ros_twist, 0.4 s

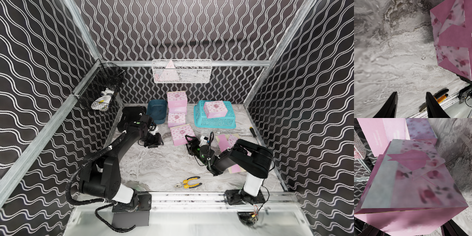R 320 -13 93, 83 52 -19, -18 -7 -98, 69. L 288 163 112, 7 -44 -89, 0 -90 44, 41. Camera -60 72 799, 63 -3 -78, -5 -100 0

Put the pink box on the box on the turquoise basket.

right_twist: {linear: {x: 0.008, y: -0.021, z: 0.087}, angular: {x: 0.01, y: -0.05, z: -0.01}}
right_gripper: {position: 0.067}
left_twist: {linear: {x: 0.000, y: 0.000, z: 0.000}, angular: {x: 0.00, y: 0.00, z: 0.00}}
left_gripper: {position: 0.040}
